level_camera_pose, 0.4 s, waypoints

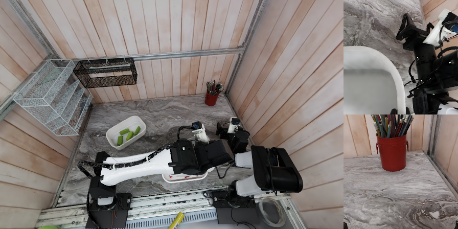R 311 678 463, 4 18 98, 100 5 -5, 95. L 144 524 251, 43 66 62, 86 -52 -5, 6. Camera 805, -2 78 63, 100 3 0
R578670366504518598600505495095 L536631313543566562586448495006

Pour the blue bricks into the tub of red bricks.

L535626312546561565582443495000
